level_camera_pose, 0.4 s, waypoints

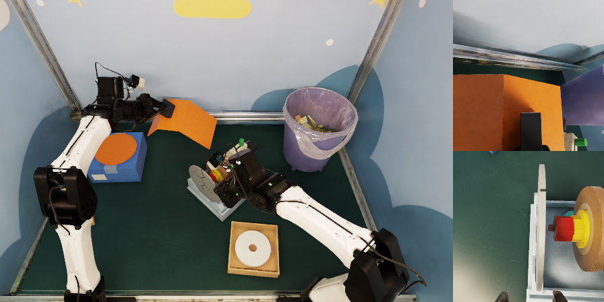R -7 686 431, -53 71 46, 67 3 74, 29. L -213 602 703, 69 41 60, 64 -74 -23, 12. Camera 882, 1 76 64, 100 -2 0
R498672358447571546567503574029 L447651426569541560564426477012

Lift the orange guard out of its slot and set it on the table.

R492682366450571550571501571028 L453663436568528568560426470000
